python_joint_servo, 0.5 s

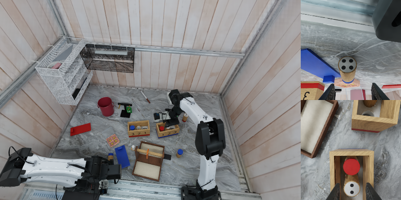R joints 21 117 99 -70 -21 -86, 348 -107 117, -10 36 -93, 96 29 1, 35. L joints -80 58 28 -61 -28 89, 98 202 59, 45 10 -89, -20 98 1, 50. Camera -106 -41 880, 64 4 -77, 9 -100 2
right.servo_j([0.363, 2.035, 1.728, -1.225, -0.371, -1.505])
right.gripper.move(0.035)
left.servo_j([-1.388, 1.015, 0.486, -1.062, -0.486, 1.545])
left.gripper.move(0.050)

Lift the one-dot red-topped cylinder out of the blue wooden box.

right.gripper.move(0.036)
left.servo_j([-1.353, 1.023, 0.496, -1.018, -0.491, 1.592])
